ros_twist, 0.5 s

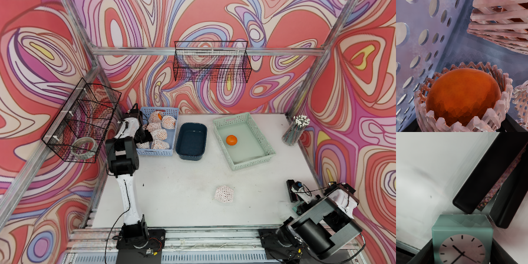R 107 -422 27, 15 9 -98, 46 -89 -1, 58. L 476 381 35, 11 8 -99, 41 -91 -3, 71. Camera -130 63 885, 63 0 -77, -1 -100 0

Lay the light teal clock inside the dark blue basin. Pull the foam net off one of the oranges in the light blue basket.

right_twist: {linear: {x: 0.007, y: 0.009, z: 0.101}, angular: {x: 0.00, y: 0.00, z: -0.01}}
right_gripper: {position: 0.051}
left_twist: {linear: {x: -0.003, y: -0.007, z: 0.033}, angular: {x: -0.01, y: -0.01, z: -0.03}}
left_gripper: {position: 0.065}
